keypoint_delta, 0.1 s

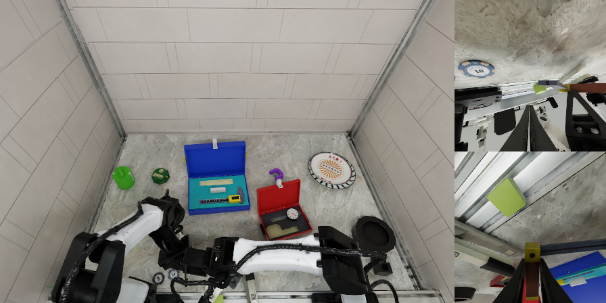R 1 814 215, 3 98 22, -84 -9 53, 21. L -114 810 214, 46 78 -43, 87 -30 39, 0. Camera 886, 1 76 65, 100 -1 0

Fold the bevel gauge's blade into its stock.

R506486499489498510507500498 L500499498498500499498500499
